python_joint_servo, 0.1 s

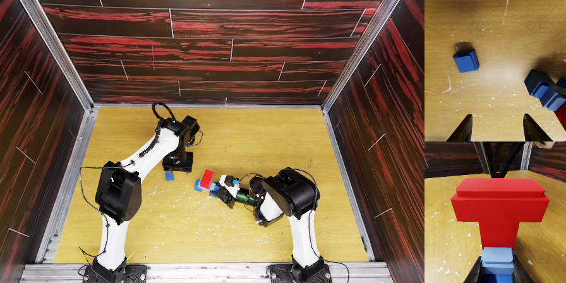R joints 27 125 29 83 -40 -8, 300 -21 48, 34 92 -20, 94 -35 -1, 31. L joints -30 122 106 -78 1 -26, 340 110 107, -7 4 -100, -5 -100 -4, 50. Camera -82 14 970, 54 -3 -84, -1 -100 3
right.servo_j([0.478, 2.173, 0.500, 1.450, -0.707, -0.136])
right.gripper.move(0.031)
left.servo_j([-0.523, 2.122, 1.849, -1.365, 0.015, -0.459])
left.gripper.move(0.050)

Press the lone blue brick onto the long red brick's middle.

right.gripper.move(0.000)
left.servo_j([-0.464, 2.071, 1.776, -1.276, 0.013, -0.507])
left.gripper.move(0.051)
